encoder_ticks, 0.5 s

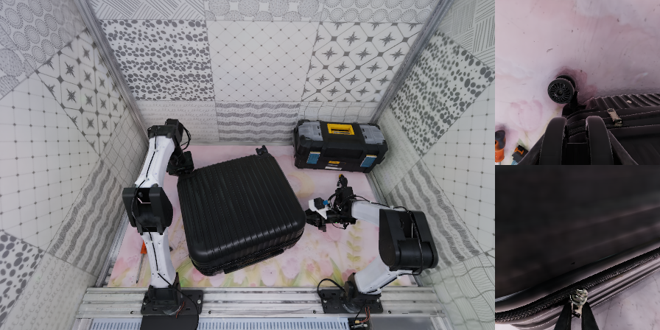R joints -3 95 43 -29 -72 -82, 268 -157 97, 9 95 -30, 100 -10 0, 8. L joints 0 121 123 -84 1 -16, 433 307 166, 12 -2 -99, 29 -95 5, 45. Camera -106 62 887, 62 -1 -78, -1 -100 1
2012,3126,2534,1714,1225,1113,8,2046,3421,3446,1093,2056,1862,45

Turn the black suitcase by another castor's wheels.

2046,3048,2433,1814,1212,1194,0,2006,3482,3526,1133,2043,2041,0
